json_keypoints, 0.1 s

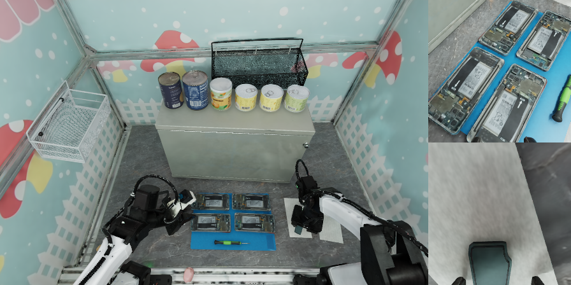R 205 -272 22, -2 -1 -100, -40 -92 1, 45. L 203 144 153, 38 -69 -62, -88 -48 0, 27. Camera -91 35 908, 62 3 -78, 2 -100 -3
{"right": {"points": [206.8, -271.1, 142.4, 217.6, -242.0, 22.0, 191.8, -301.8, 22.8]}, "left": {"points": [158.4, 227.4, 227.0, 182.8, 133.2, 153.0, 224.0, 155.7, 152.8]}}

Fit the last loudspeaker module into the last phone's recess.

{"right": {"points": [208.5, -270.7, 137.2, 221.1, -240.3, 17.1, 195.3, -301.2, 17.2]}, "left": {"points": [158.3, 227.4, 227.0, 182.2, 132.9, 153.1, 224.6, 156.0, 152.9]}}
